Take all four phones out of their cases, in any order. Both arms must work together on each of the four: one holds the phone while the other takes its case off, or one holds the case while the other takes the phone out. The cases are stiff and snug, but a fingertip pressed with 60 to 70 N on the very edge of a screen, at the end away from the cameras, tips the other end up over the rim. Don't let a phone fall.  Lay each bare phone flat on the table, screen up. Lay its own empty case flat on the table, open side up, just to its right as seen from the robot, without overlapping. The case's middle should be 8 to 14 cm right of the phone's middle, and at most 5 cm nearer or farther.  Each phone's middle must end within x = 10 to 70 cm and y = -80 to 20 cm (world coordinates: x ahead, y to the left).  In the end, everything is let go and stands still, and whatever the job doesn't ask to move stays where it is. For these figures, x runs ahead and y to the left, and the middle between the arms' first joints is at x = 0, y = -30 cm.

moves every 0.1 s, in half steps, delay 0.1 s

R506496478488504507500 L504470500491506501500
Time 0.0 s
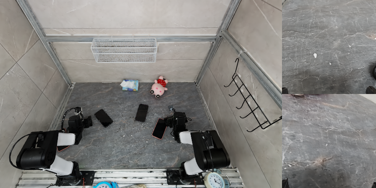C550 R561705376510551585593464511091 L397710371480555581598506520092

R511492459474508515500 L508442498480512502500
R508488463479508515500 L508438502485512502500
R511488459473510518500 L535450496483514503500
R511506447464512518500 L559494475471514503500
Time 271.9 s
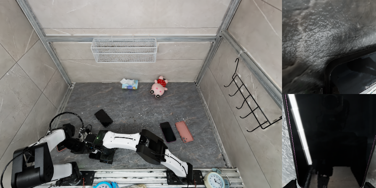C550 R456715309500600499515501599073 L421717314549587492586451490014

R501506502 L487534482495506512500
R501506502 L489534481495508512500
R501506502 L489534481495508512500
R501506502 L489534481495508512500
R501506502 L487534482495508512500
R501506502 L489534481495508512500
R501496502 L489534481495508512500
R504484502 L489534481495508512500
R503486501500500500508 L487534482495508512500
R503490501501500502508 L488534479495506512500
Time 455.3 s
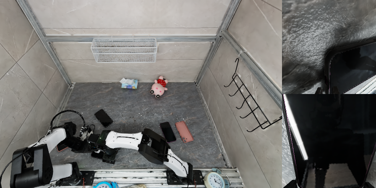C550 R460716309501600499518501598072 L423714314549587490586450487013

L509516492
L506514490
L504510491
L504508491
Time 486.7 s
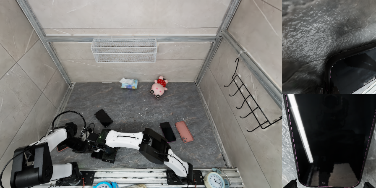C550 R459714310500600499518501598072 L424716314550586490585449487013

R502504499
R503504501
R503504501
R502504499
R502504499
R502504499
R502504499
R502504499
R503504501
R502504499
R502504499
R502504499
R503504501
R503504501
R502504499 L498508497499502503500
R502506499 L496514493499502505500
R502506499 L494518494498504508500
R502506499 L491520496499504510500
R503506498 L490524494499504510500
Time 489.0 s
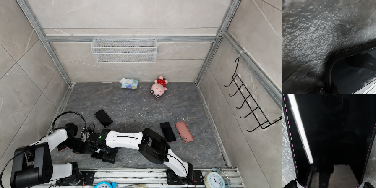C550 R460715310501600499518501598072 L424717313550586489585449488013

L487530489496506514500
L487528489498506513500
L487528489498506513500
L487530489498506513500
L487530489496506514500
L487530489496506514500
L487530489496506514500
R500500500 L487528489498506513500
L487528489498506513500
L487528489498506513500
L487530489496506514500
L487530489496506514500
L487530489496506514500
L487528489498506513500
L487528489498506513500
L487528489498506513500
R502506499 L487530489496506514500
R502512499 L487530489496506514500
R500512500 L487530489496506514500
R498510501 L487528489498506513500
R498516501 L487528489498506513500
R498522501 L487528489498506513500
R498524501 L487530489496506514500
R498524501 L487530489496506514500
R498524501 L487530489496506514500
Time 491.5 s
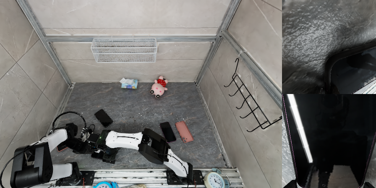C550 R460715310501600499518500598072 L424717313550586489585449488013

R498524501 L487528489498504513500
R498524501 L487528489498504513500
R498524501 L487530489496506514500
R498524501 L487530489496506514500
R498524501 L487530489496506514500
R498524501 L487528489498504513500
R498524501 L487528489498504513487
R498524501 L487528489496506514487
R498524501 L482532490497506515495
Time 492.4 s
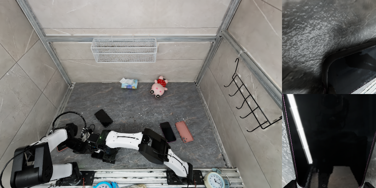C550 R460715310501600499518500598072 L425716313551585489584448487006

R498524501 L482532490496504516500
R498524501 L483532491497504515500
R498524501 L483532491497504515500
R498524501 L483532491497504515497
R498524501 L483532491497504515497
R498524501 L483532491497504515497
R498524501 L485532490497504515498
R498524501 L485532490497504515498
R498524501 L485532490497504515498
R498524501 L485532490495504515498
R498524501 L485532490495504515498
R498524501 L485532490496504514498
R498524501 L483530491497504515498
R498524501 L483530491497504515498
R498524501 L483530491497504515498
R498524501 L485532490497504515499
R498524501502500499495 L485532490497504515499
R498524501502500499495 L485532490496504514499
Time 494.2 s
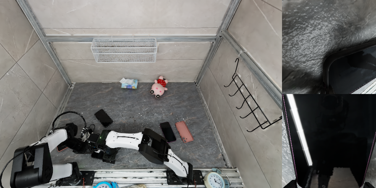C550 R460715310501600499518500598072 L425716313550586489585449486003

R500524500502500499495 L485532490496504514499
R499524498500500500495 L485532490497504515499
R499524498500500500495 L485530490497504515499
R499524498500500500508 L485532490497504515499
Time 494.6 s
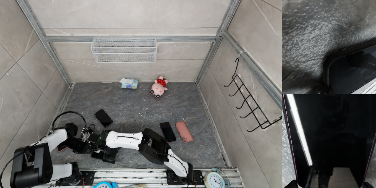C550 R460715310501600499518500598070 L425716313550586489585449486003

R498524501 L485532490496504514499
R499524498 L485532490496504514499
R499524498 L485532490496504514499
R499524498 L485532490497504515499
R499524498 L485530490497504515499
R499524498 L485530490497504515499
R499524498 L485532490496504514499
R499524498 L490508494498502508499
R499524498 L493484500501500502499
R499524498 L492484498499498503514
R497524499 L493486500498496501512
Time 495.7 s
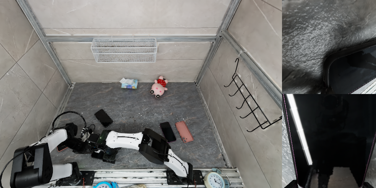C550 R460715310500600499518500598070 L425716313550586490585449486003

R497524499 L491486501498498501509
R498522501 L490486506
R498524501 L492486510
R498524501 L493488511
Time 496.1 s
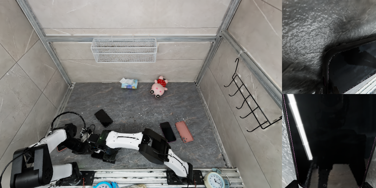C550 R460715310500600499518501598069 L424715312551585488585448489014

R498524501 L493490511
R498522501 L493490511
R498522501 L493490511
R498522501 L494492510
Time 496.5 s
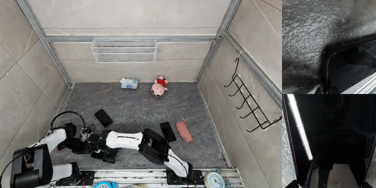C550 R460715310500600499518501598069 L424714313551586489585448488014

R498522501 L496496505
R498522501
R498522501
R498522501
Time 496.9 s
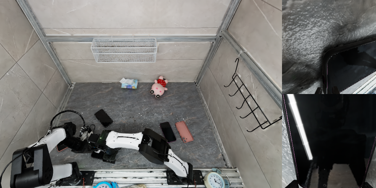C550 R460715310500600499518501598069 L424714313551586489585448488014

R498524501
R498522501 L498504501
R498524501 L501508502
R498522501 L504514502
R498524501 L507518500
R498522501 L507518500
R498522501 L507518496
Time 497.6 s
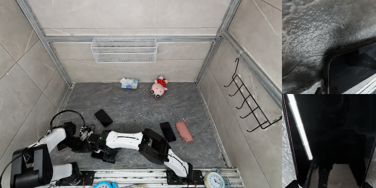C550 R460715310500600499518501598069 L424714314550586491585449487014

R498524501 L507516491
R498522501 L506514490
R498522501 L506514490
R498522501 L506514490
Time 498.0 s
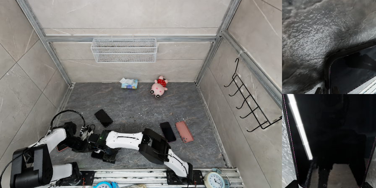C550 R460715310500600499518501598069 L424715315550586491585450486014

R498522501 L505510493
R498522501 L502506496
R498522501
R498522501
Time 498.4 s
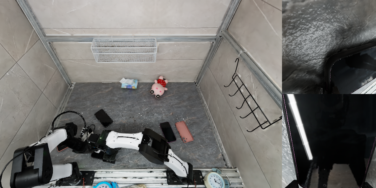C550 R460715310500600499518501598069 L424716314550586490585449488014

R498524501
R498524501
R498522501
R498522501500500500507 L497508495499502503500
R498524501 L495518491497504506500
R498522501 L491526489497504511500
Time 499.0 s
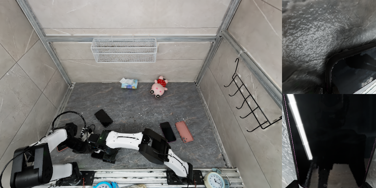C550 R460715309500600499517501598067 L424717314550586490585449488014

R499524503 L489530485496506514500
R499524503 L489530485496506514500
R499516503 L488528484495506512500
R499510503 L489528485497506511500
